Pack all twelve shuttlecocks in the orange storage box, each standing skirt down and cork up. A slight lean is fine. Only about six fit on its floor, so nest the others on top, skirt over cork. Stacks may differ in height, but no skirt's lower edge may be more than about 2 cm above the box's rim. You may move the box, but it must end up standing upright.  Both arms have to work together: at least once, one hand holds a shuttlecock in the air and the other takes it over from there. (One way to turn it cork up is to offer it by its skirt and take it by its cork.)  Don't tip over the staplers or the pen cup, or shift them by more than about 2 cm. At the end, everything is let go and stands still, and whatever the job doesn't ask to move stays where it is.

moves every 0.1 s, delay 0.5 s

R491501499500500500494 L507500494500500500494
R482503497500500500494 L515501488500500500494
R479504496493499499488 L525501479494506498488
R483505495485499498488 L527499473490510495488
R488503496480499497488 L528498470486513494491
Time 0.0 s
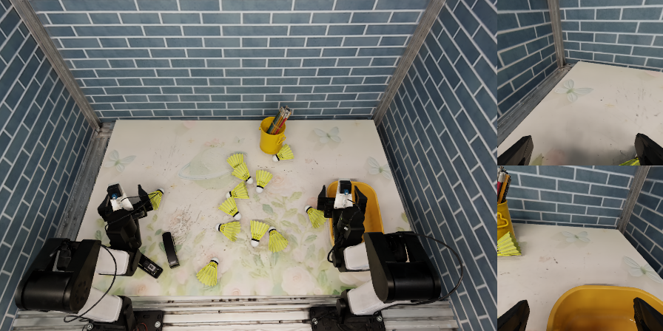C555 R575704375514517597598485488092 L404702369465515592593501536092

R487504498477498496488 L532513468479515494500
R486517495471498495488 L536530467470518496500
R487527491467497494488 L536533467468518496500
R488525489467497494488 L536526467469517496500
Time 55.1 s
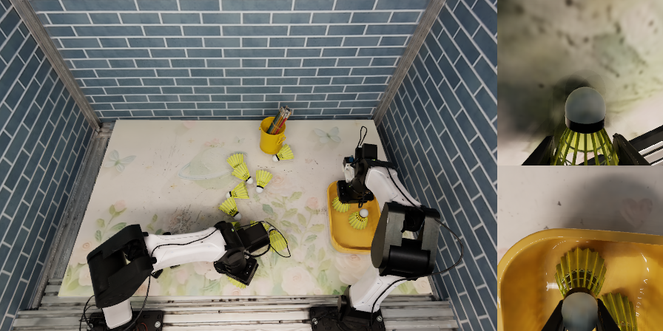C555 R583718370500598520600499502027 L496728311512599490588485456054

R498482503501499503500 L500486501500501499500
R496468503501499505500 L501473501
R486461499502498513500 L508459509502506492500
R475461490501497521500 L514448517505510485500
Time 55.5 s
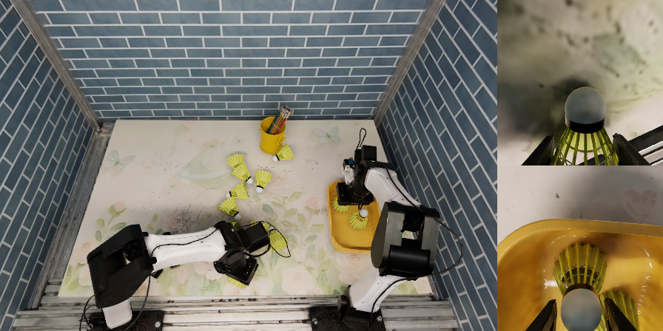C555 R583719369501598518600499502043 L496728311512599490588485456054

R464466481500496527500 L518452525506513481500
R456466479500495530500 L520460529506515480500
R452468480501495531500 L522471529506517481500
R450469482502495532500 L526475530506518479500
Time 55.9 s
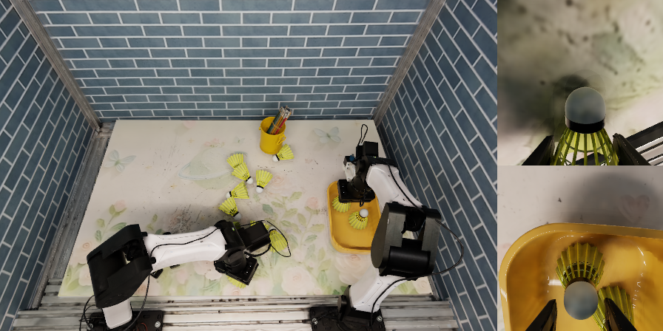C555 R583714370499598518600500502043 L496726311512599490588485455054

R450469482502496532500 L530476531507519477500
R450470481502496532500 L533477533507519476500
R449472478502496533500 L534480532508520476500
R448473477501496534500 L534481532508520476500
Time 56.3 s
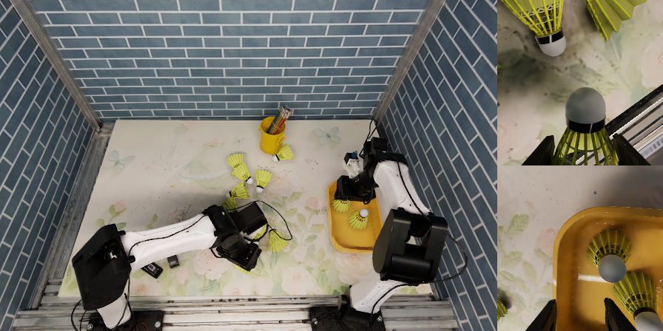C555 R575706366478596515598522503043 L500713319526596493581474447054

R448472477501496534500 L533480530508520476500
R451472480501496533500 L532479529508519476500
R461476485501497526500 L527482521507515480500
R465478488501498524500 L524484517506514482500
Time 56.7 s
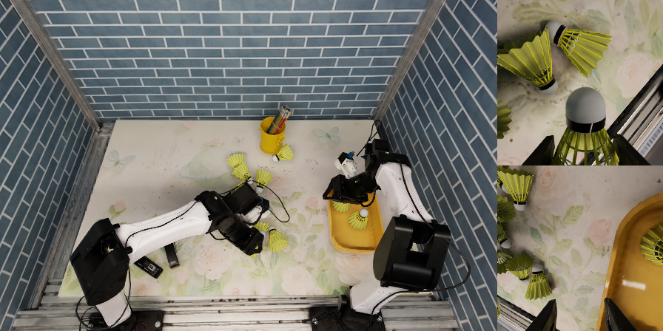C555 R563699362453587515588547506043 L506707329543590493567463435054

R468480489501498522500 L522485515506513483500
R469482490502498521500 L521485517506512484500
R472482493503499518500 L518486516506510485500
R480484496503499515500 L515487512505508488500
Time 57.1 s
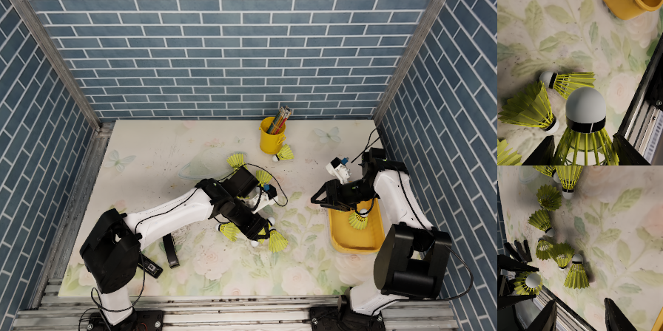C555 R551695356431571513572569507043 L513704338557582490549456425054

R482486498504499513500 L514488510504507488500
R484488499503499512500 L513489510504507489500
R483491498503499512500 L512490511504507489500
R484491498503499512500 L512490511504506490500
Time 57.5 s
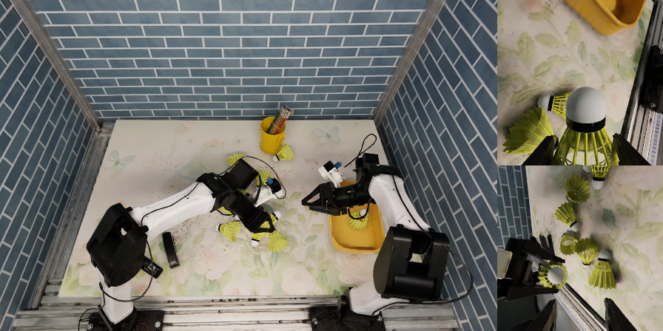C555 R543692353420559510560580506043 L517702342565575486537453420054

R485492498503499512500 L512489511504506490500
R485491499503499511500 L512489510504506490500
R488490499503499510500 L511490509504505491500
R491489499503499508500 L509492507504504492500
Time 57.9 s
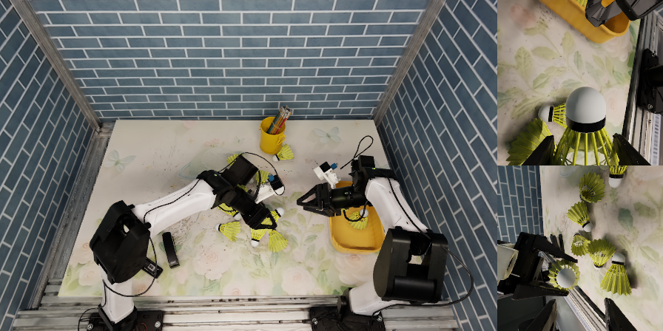C555 R539691352415553510553584507043 L519701344569571484531453417054

R494489498503500507500 L508492506503504493500
R494490497503500506500 L507493506503503494500
R494491497502499506500 L507493506503503494500
R494490497503499505500 L507494506503503495500
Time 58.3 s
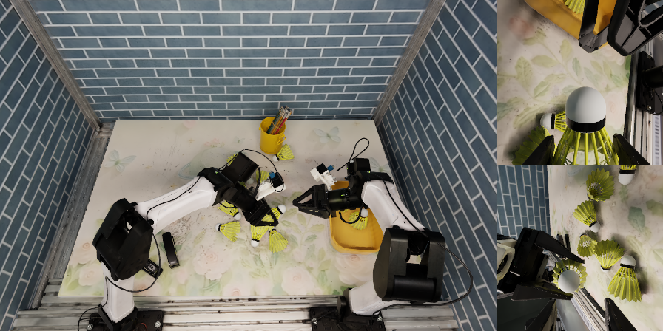C555 R536692352413548509548587506043 L520700345571568483526452416054

R495492497502499505500 L506494505502502495500
R497494498502499503500 L504496503502501497500
R498497499 L502498501
hold
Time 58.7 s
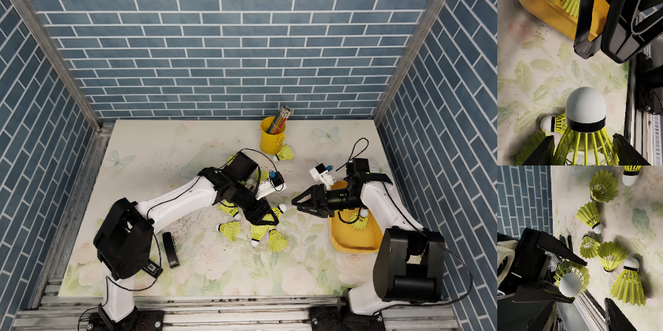C555 R535691352412546510546588506043 L520700346572567483524452415054

hold
hold
hold
R492505501
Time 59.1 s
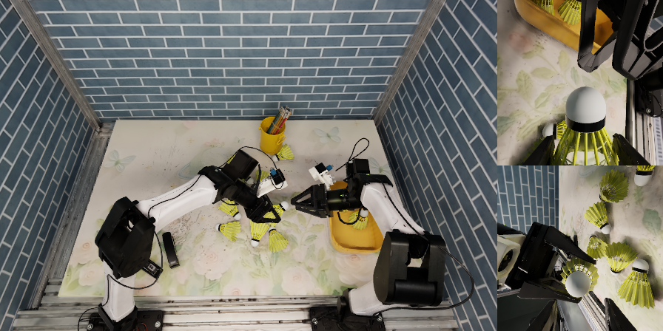C555 R534689352410542510543590508043 L522698347574565483521453414054

R483508502
R479509503
R482507506
R490504510501503499500
R494504510501504498500
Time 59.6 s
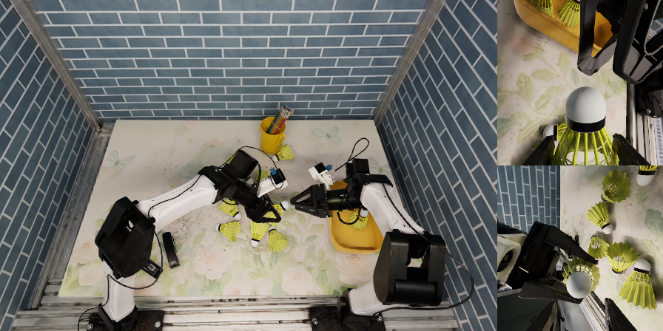C555 R533689352409541510542590509043 L522698347575564483520454414054

R499503509501504498500
R501503507501503497500
R502503506502502497500
R502503505501502497500
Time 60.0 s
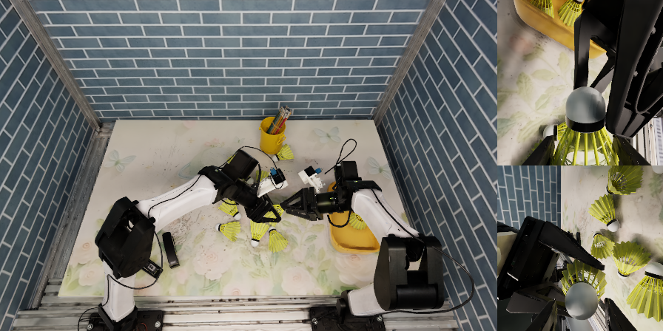C555 R527692350409540507541591509043 L522698347575564483520454414054

R502503505501502497494
R502504505501502497494
R502503504501502497488
R502503503501501497488
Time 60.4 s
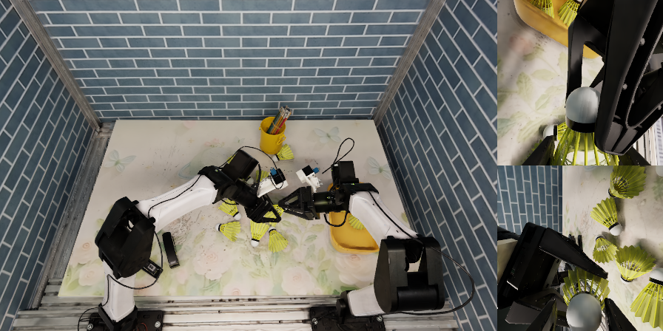C555 R525692351408539508540591508043 L522698347575564483520454414054

R501502501501500498488
R501501500500500499488
R501500500500500499488
R501500500500500500488
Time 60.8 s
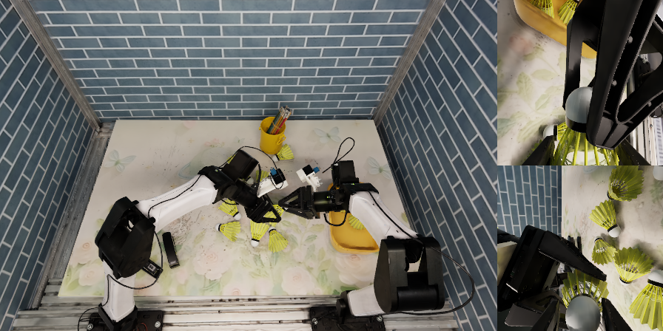C555 R525692352409540509541591508036 L522698347575564483520454414054

R501500500500500500494
R500500500500500500494
R500500500500500500494
R500500500500500500504
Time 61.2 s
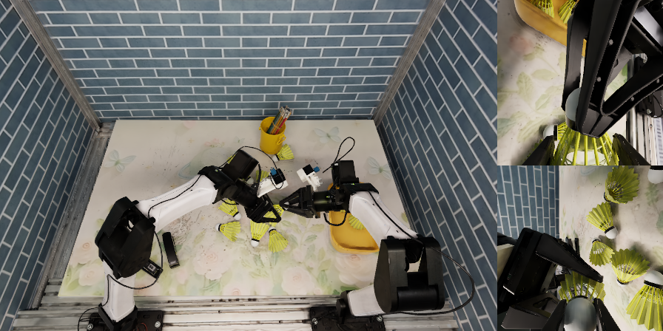C555 R526692352409541510542590508025 L522698347575564483520454414054

hold
hold
L499500499499500500535
L499500500499500500535
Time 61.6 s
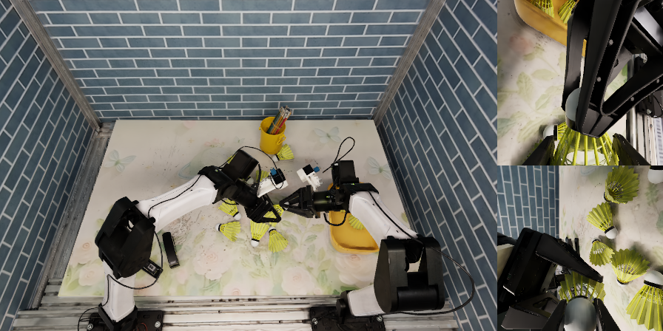C555 R526692352409541510542590508025 L522698347575564483520454414054

L499500500500500500520
hold
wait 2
R509498502 L493493501
R517496504 L487487503
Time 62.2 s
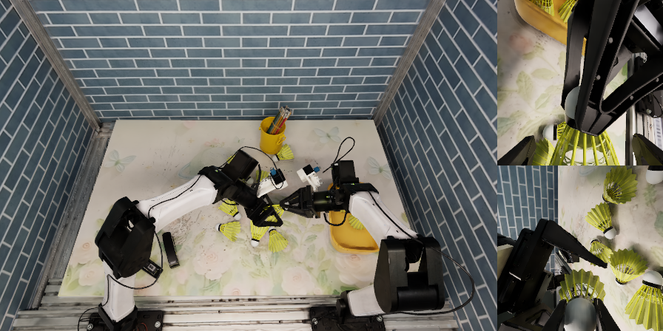C555 R526693352410542510543590508025 L522698347575564483521453414087

R529496503502501493500 L475482504502502501500
R538497502504503487500 L466474505504503501500
R541501494504504481500 L461477502510508503494
R543504488504505477500 L459482498515512505494
R543503485505505475500 L461494494519515508488
R543503485505505474500 L461505493520516510489
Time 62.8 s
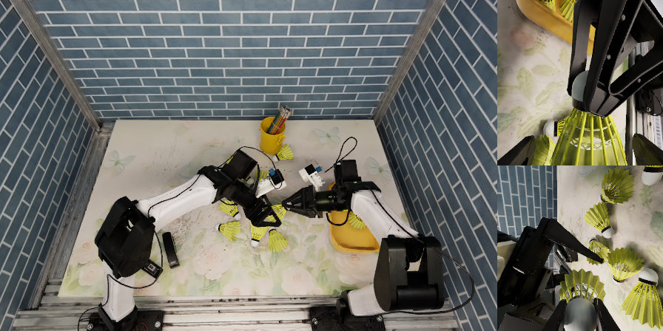C555 R529692353410543511544589509025 L520699347573566482522453415087

R542504486505505473500 L462514492520516512493
R542506487504506473500 L463519493520516513500
R541506488505506473500 L466518495521516513500
R542507488504507474500 L468516497522516512500
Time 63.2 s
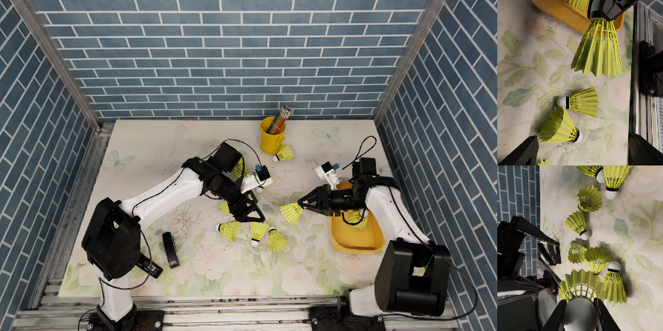C555 R541692353420556519559580511025 L508696349569570484520460411080

R541508488504507474500 L471514499523516512500
R540511487503508474500 L473513501523516512500
R538512486502508474500 L477512503523516511500
R536510489503508476500 L481510504522515510500
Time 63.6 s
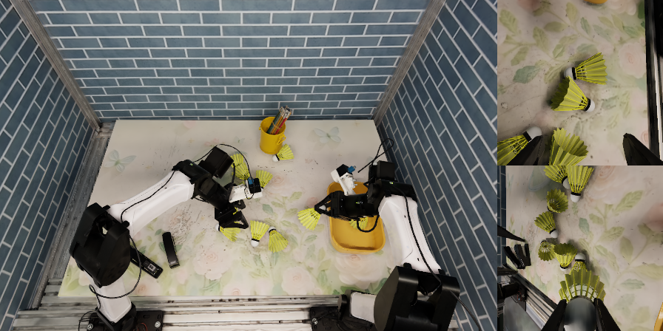C555 R553691349437572529577562513025 L498701346558580487510477403071

R530508494502507481500 L488505504518512507500
R527507497502506483500 L493503505517511506500
R525506499502506485500 L495502506515510505500
R523505499503505486500 L496502504514509505500
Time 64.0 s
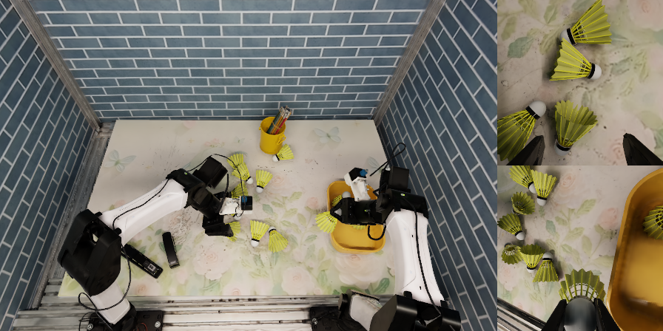C555 R564692346459583538591540512025 L488707343545589494497495400071

R521504500503505487500 L497501504512508504500
R517503502503504490500 L499498504510506503500
R516503502503504491500 L500498505510505502500
R515503502503504491500 L501498504510506502500
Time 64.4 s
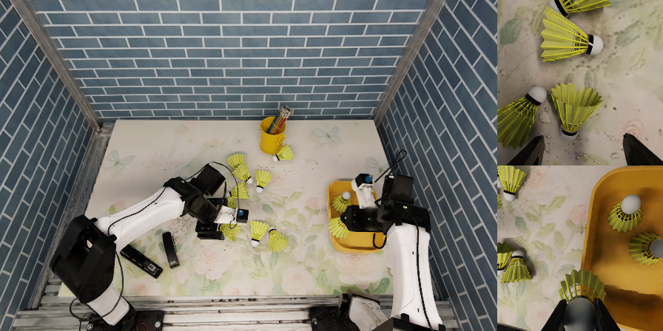C555 R572693342477588542597522508025 L483711343536593502485508401071

R516502501503505490500 L501499503510506503500
R515502502503505490500 L502499504509506503500
R512502503502504493500 L503497504507504501500
R510502504502503495500 L502496504505503500500
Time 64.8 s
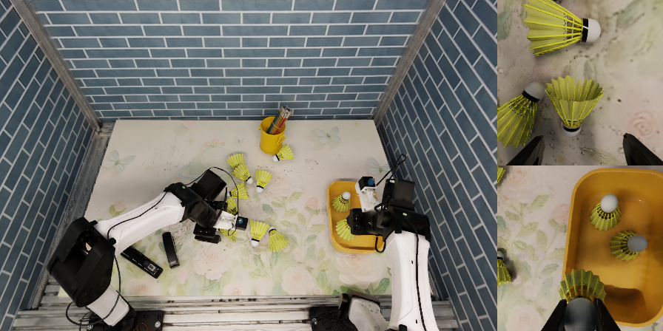C555 R576693341487588545599511506025 L481714343531595508478515404071

R507502505501503497500 L502495503504502499500
R506502504501502498500 L502495502503502499500
R505501504 L502495502503501499500
R504501504 L502495501503501499500
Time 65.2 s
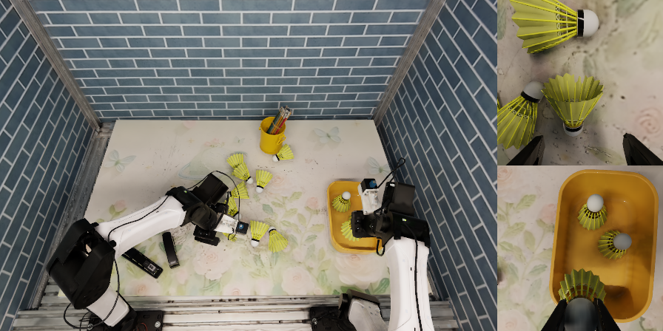C555 R579694340496588547600503504025 L481715343528595512473520406071

R503502504 L502495501
R503502503 L502496500
R502502501 L502498501
hold
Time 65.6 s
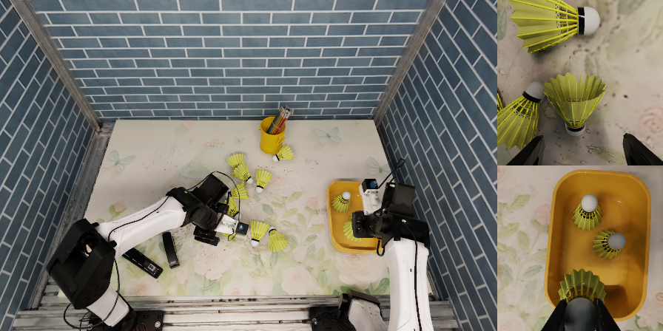C555 R580694340498588547600501503025 L481715344528595513472521407071

hold
hold
R498513502503500501500 L507513504500501500500
R497525505506500501500 L513526508500502500500
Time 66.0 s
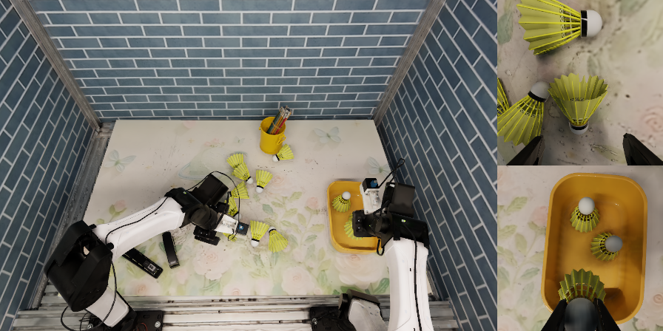C555 R581694341499588548600499502025 L481714344529595515471524407071

R497534505507500501500 L515535509
R498530508509500501500 L512541508
R499526512509500501500 L509532505
R499525513508500501500 L507524505
R499518512507499501500 L505515504
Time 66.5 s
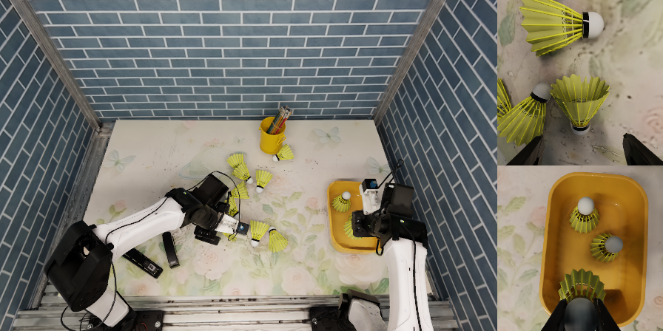C555 R581697341500588548600499502025 L482714345529594516471525408071

R499513511506499501500 L502512502
R499503510506499501500 L500511500
R498500508505499501500 L499511499
R497500504 L498511498498500502494
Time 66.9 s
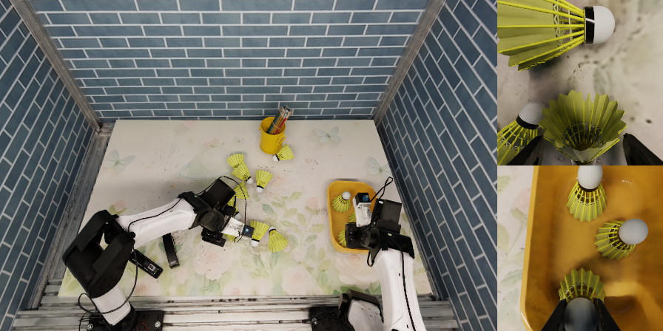C555 R580711340500587549600500501025 L486724346529594515469524408071

R497500502 L498510497498500502494
R497500501 L498506498499500501488
R497500500 L499502499499500500488
R497500500 L500501500500500500488
